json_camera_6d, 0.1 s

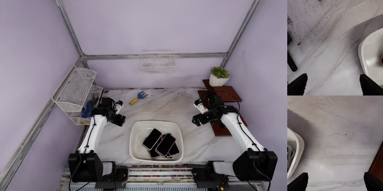R 375 157 825, -15 33 93, 91 -33 26, 89. L -175 162 836, 20 31 93, 91 29 -29, 89. Camera 911, -2 -66 -75
{"right": {"position": [0.375, 0.157, 0.825], "rotation": [-0.391, -0.885, 0.252, 0.908, -0.327, 0.260], "gripper": 0.089}, "left": {"position": [-0.175, 0.162, 0.836], "rotation": [0.365, -0.903, 0.229, 0.910, 0.294, -0.291], "gripper": 0.089}}

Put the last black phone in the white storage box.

{"done": true}
